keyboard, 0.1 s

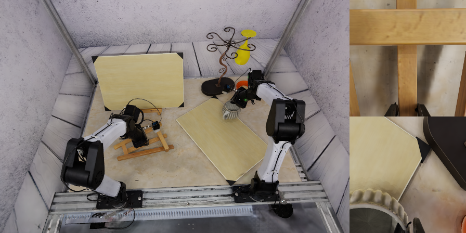R 309 809 638, -34 86 37, 43 -21 88, 10. L -166 831 402, 31 95 9, 43 -6 -90, 19. Camera 891, -2 83 55, 100 2 0

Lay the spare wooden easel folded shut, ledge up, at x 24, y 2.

R> a4 f1 s11 x10 L> a14 f1 s1 q2 x19
